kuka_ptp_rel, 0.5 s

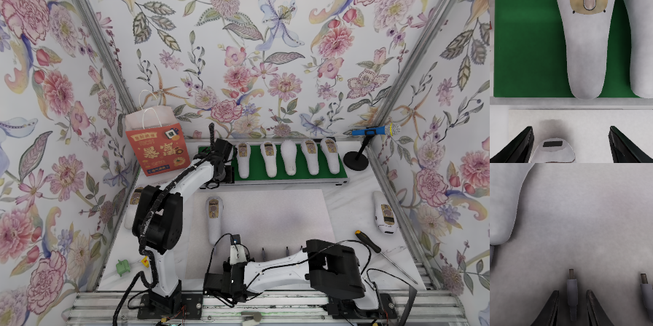R joints 86 121 79 -42 46 76, 147 84 24, 72 1 -70, 10 -99 9, 27. L joints -22 109 86 -42 -10 -20, 435 168 105, 44 1 -90, 3 -100 0, 73. Camera -136 62 875, 64 1 -76, 0 -100 -1

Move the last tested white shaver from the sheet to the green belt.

R: PTP_REL {A1 0.90, A2 2.69, A3 0.40, A4 11.48, A5 3.22, A6 -10.45}
R: GRIP(32.6)
L: PTP_REL {A1 -3.23, A2 -13.12, A3 -16.63, A4 1.35, A5 -1.37, A6 -4.01}
L: GRIP(73.8)
